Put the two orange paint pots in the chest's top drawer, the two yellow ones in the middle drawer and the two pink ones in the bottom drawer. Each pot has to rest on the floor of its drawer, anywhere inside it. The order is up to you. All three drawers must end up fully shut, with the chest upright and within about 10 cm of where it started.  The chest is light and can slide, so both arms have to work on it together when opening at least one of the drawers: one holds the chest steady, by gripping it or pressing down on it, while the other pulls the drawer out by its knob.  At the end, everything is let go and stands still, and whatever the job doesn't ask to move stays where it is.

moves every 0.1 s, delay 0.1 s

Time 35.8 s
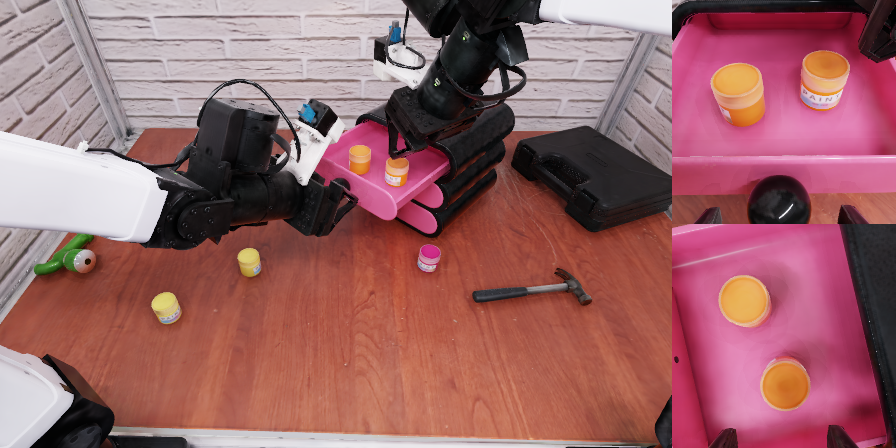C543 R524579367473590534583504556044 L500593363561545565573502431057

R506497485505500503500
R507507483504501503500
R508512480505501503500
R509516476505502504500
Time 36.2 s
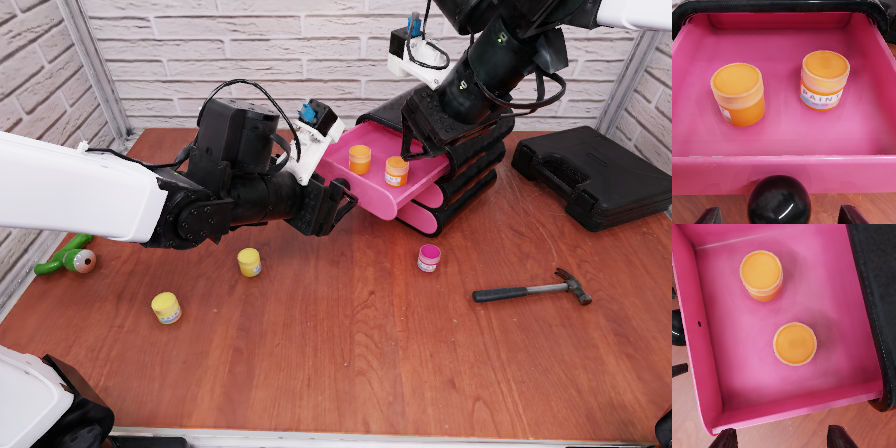C543 R527577360470588537582503557044 L500593363561545565573502431057

R508517476506502505500
R505517483506502505500
R503516490505502504500
R501513498504503504500
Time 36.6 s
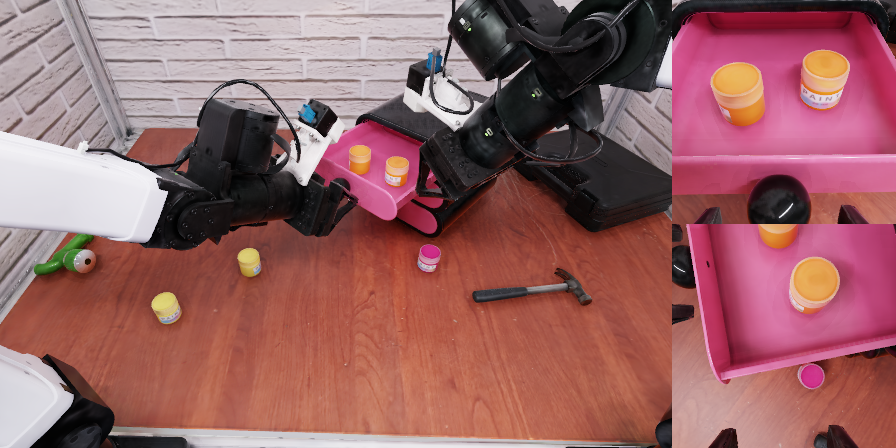C543 R530582350468586539581503558044 L500593363561545565573502431057

R500511500504503503500
R500511500503502503500
R500510499503502503500
R501511499502502502500 L507500508
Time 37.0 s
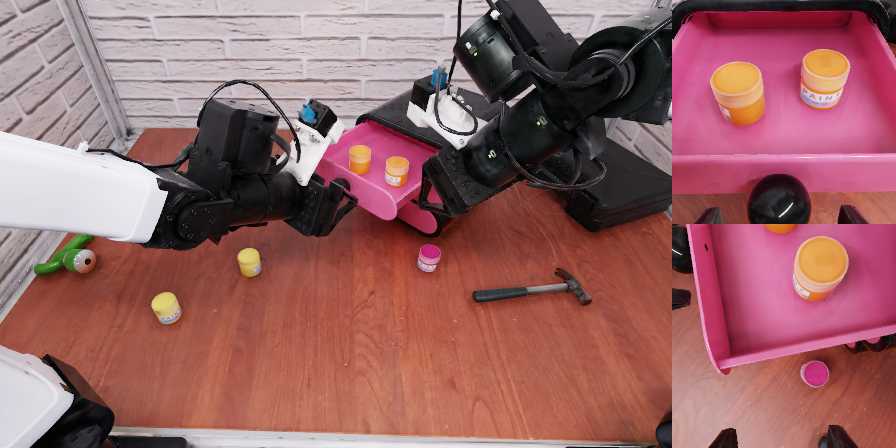C543 R531585348467585542581503558044 L500593363561545565573502431057

R501511498502502502500 L513500516
R501511498502502502500 L522498526
R502512497502502502500 L529489533
R502512497 L533483535504500497500
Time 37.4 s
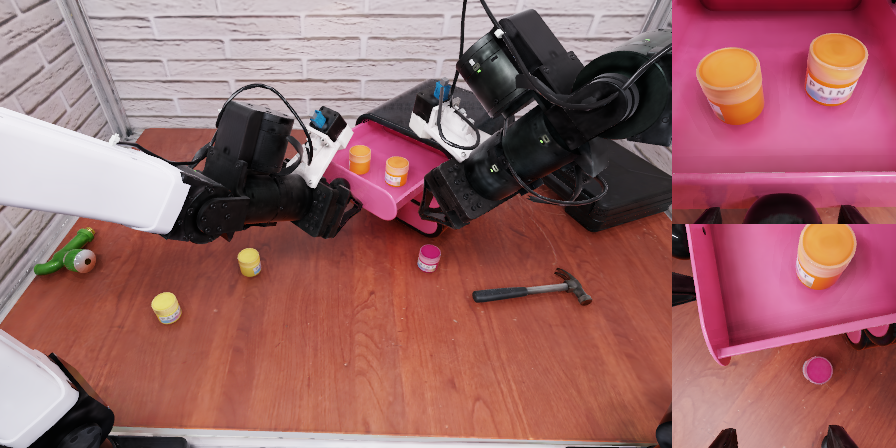C543 R531588347467584542581503558044 L503597366559550563572502431057

R501512498 L534482535504500497500
R500509500 L534483535504500497500
R500506502 L533484534503500497500
R500504502 L525486524503500497500
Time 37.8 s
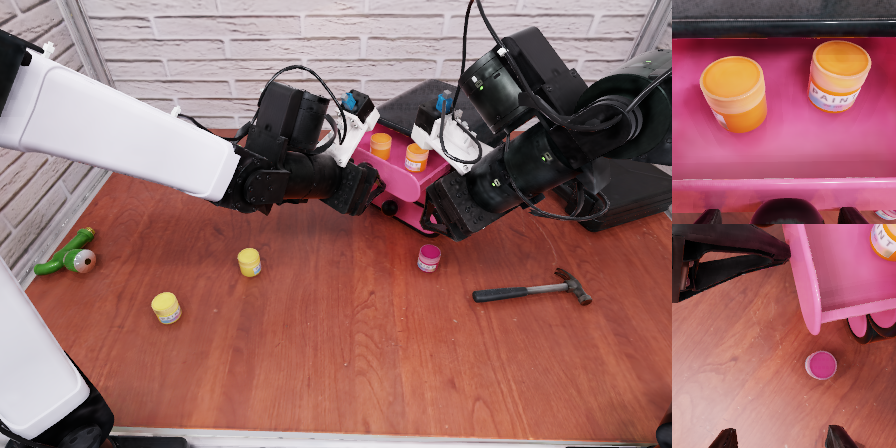C543 R532590345466584543581503558044 L512596377559549564572502431057

R501504502 L519488518502500497500
R501505502 L517490514502500497500
R501505501 L517491514
R501504501 L516491513
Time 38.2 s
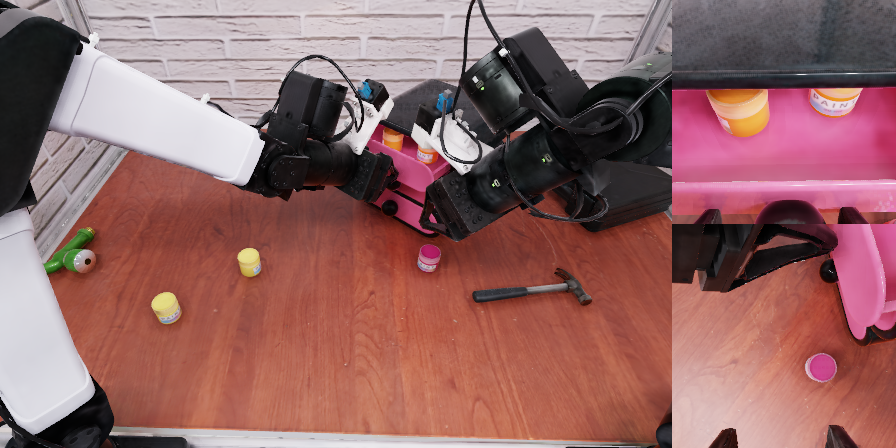C543 R532590345466583543582503557044 L517595382560548564572503431057

R500501501 L515491511
L515491511
L515491512
L515491511
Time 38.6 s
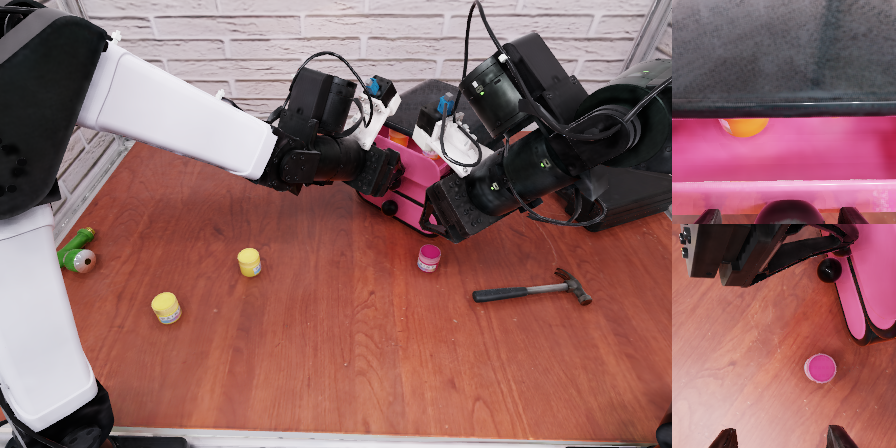C543 R532591346466583544582504556044 L519595385560548565572503431057

L515491510
L514491510
L513492509
L513492508
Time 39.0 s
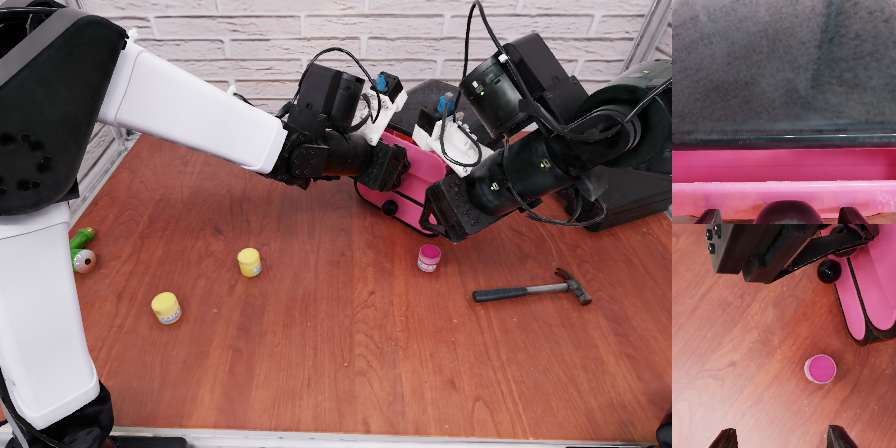C543 R532591346466583544583504556044 L522595387560547565572503431057

L513493508
L513493508
L511493506
L509493504
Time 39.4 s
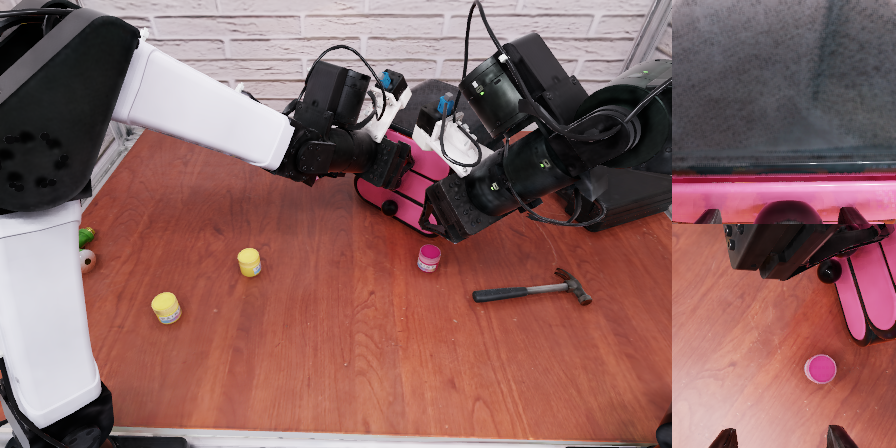C543 R531591346466583544582504556044 L523595389560547565572503431057

L508493503
L508493503
L508493503
L507494503
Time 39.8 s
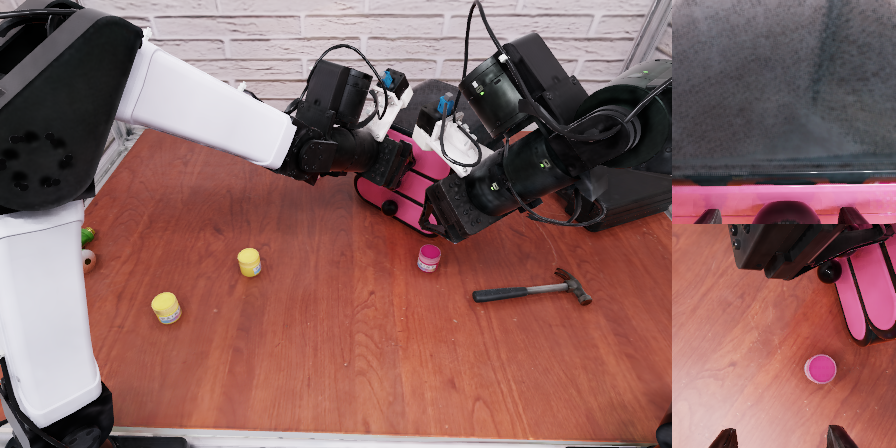C543 R531591346466583544582504556044 L524595389560547565573503431057

L505495502
L504495502
L503495502
L502495502
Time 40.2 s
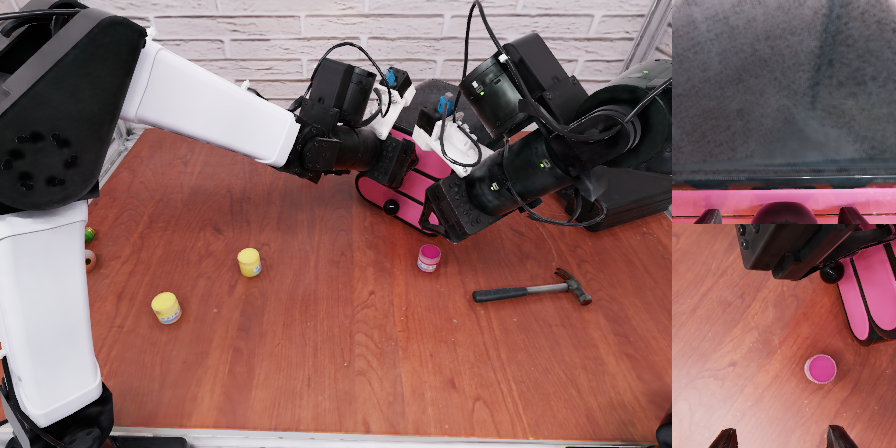C543 R531591346466583544582504556044 L525594389560547565573502432057

L502496502
L501496501
L501496501
L501496501
L501496501
L501496501
L501496501
L501496501
L501496501
L501496501
L500497500
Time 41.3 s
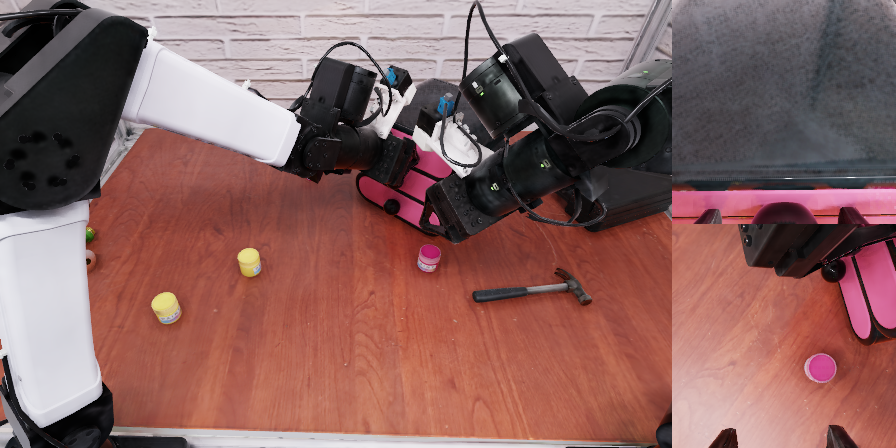C543 R532591346466583544582504556044 L525594390560547565573502432057

hold
hold
hold
hold
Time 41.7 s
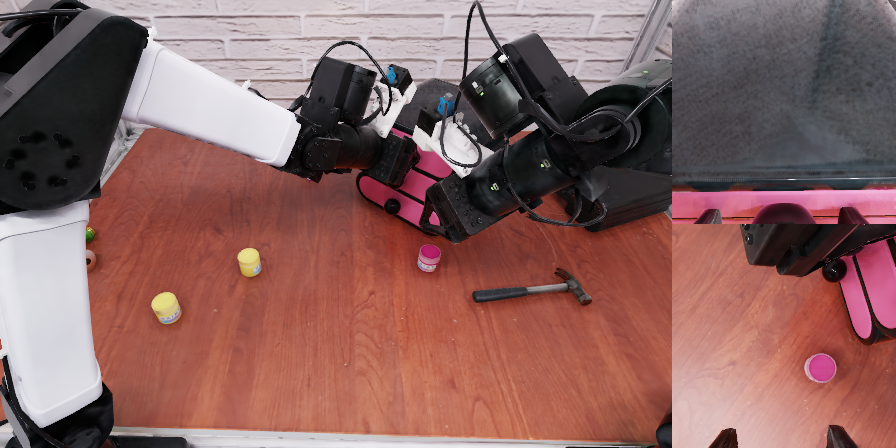C543 R532591346466583544582504556044 L525594390560546565573502432057

L493501493
L486502486
L484504483
L482507482
L486510486499500501500
L488516489
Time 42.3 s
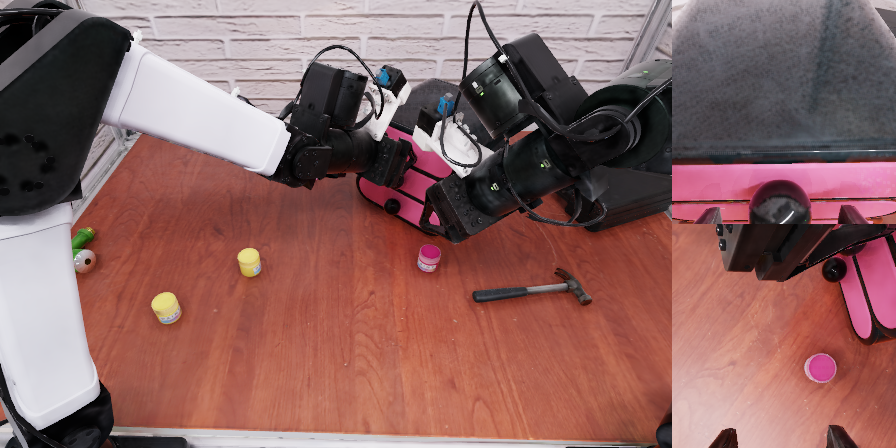C543 R532591346466583544582504556044 L524592387562542567573502431057

L489523491498500502500
L490527493498500502500
L491532494498500501500
L492538496498500502500
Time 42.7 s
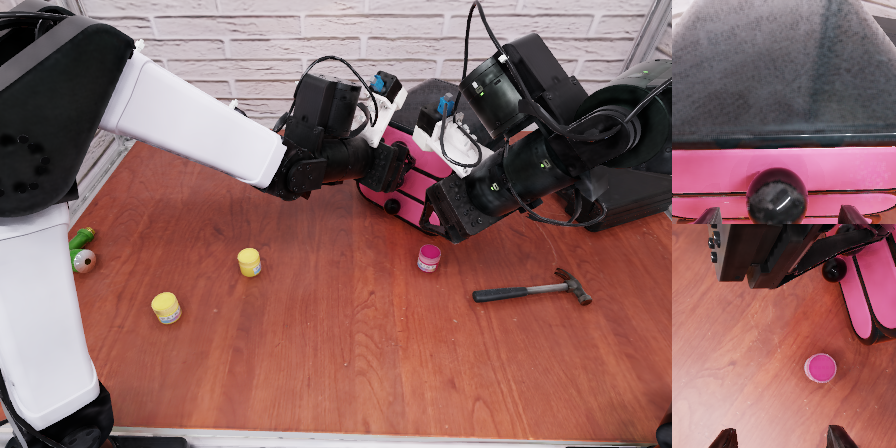C543 R532591346466583544582504556044 L523593386564537568572502431057

L493542496497500503500
L493542496496499504500
L494536497495499505500
L494532498495499505500
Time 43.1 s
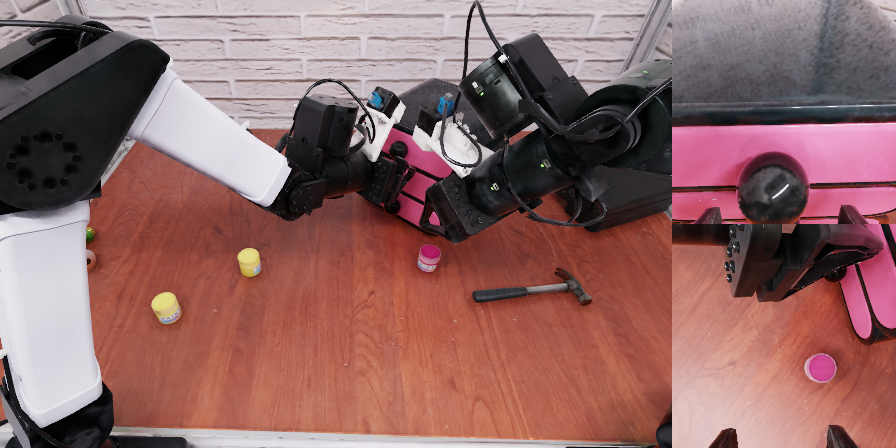C543 R532591346466583544582504556044 L524597387565534568572502431057

L494532500494499505500
L496532502494499505500
L495529501494499506500
L497525501495499505500
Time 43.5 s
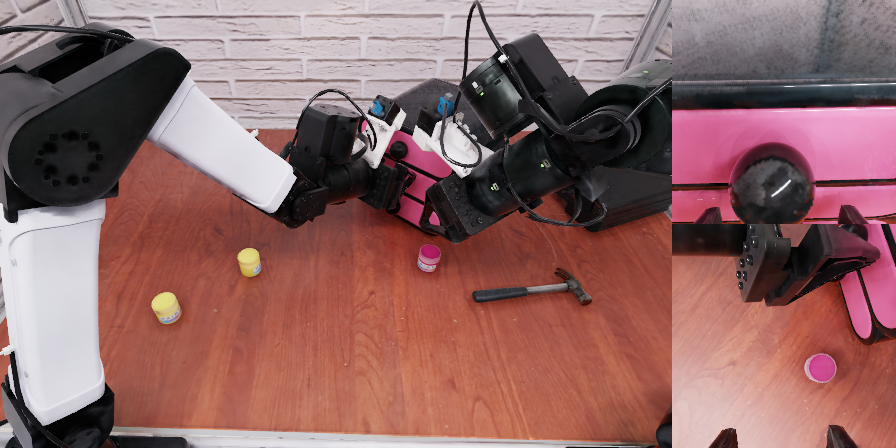C543 R532591346466583544582504556044 L525601388565534568572502431057

L497521502495499505500
L497522502495499505500
L497524503494499505500
L497526502494499506500
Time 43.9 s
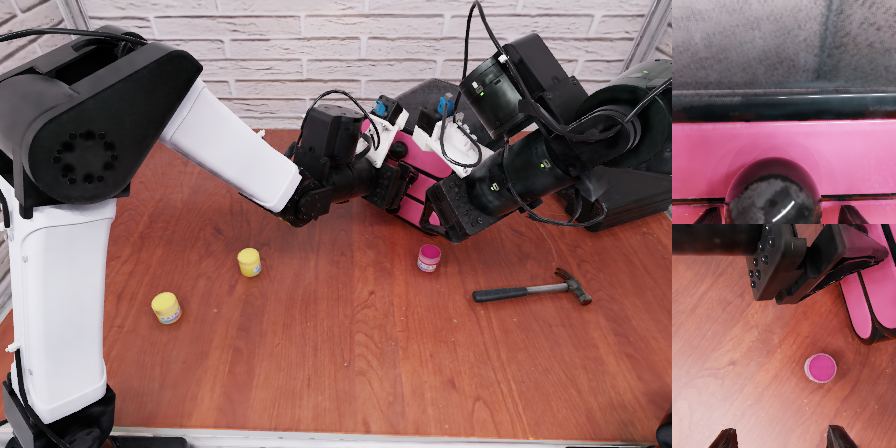C543 R532591346466583544582504556044 L526601389565533568572502431057

L497526502494499506500
L496526500494499506500
L494526498493499506500
L493527497493499506500
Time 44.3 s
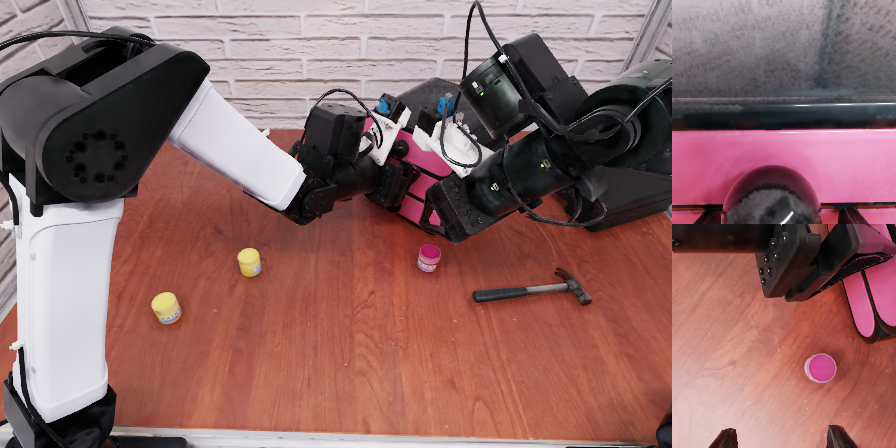C543 R532591346466583544582504556044 L527601391565532569572502431057

L493527497493499506500
L494527497493499506500
L494526497493499506500
L494525497493499506500
L494521496494499505500
L495508498497499503500
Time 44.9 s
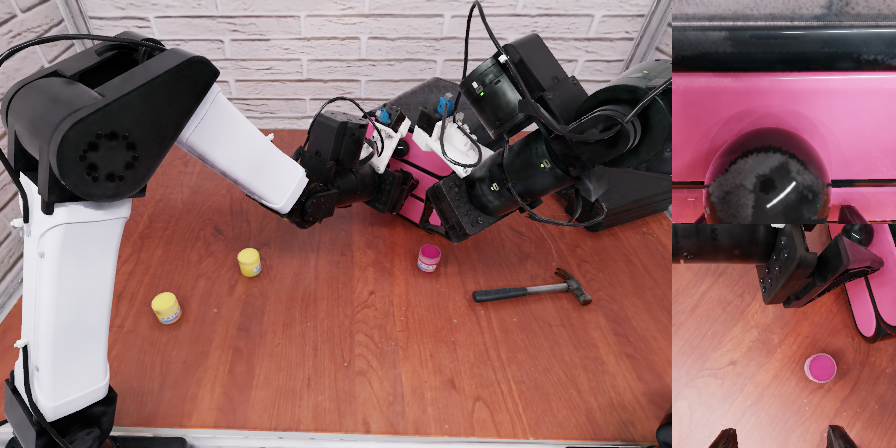C543 R532591346466583544582504556044 L527607390564538567572502431057

L497500499
L497499499
L498497499
L499496500
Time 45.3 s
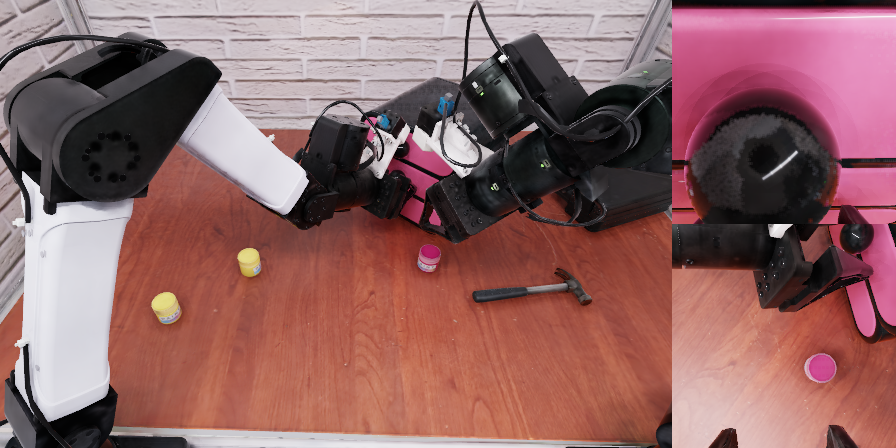C543 R532591346466583544582504556044 L526609389563541566572501431057

L499496499
L499496499
L499496499
L499496500
L500495500
L500495500
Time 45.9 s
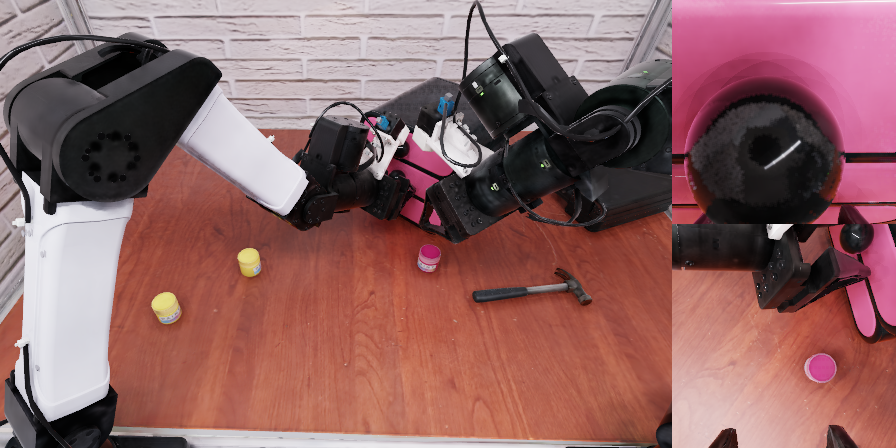C543 R532591346466583544582504556044 L526609389562541566572502431057

L500495500
L500497500
hold
hold
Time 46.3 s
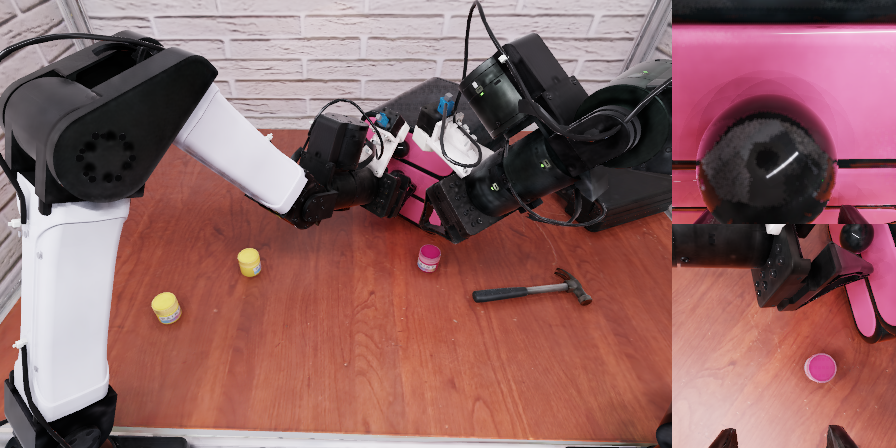C543 R532591346466583544582504556044 L526608389563540567572502431057

hold
L501500503
L503500505
L503500505
L504500505
L504500505
L504500505
L503501504
L503501504
L503502504
L502505502
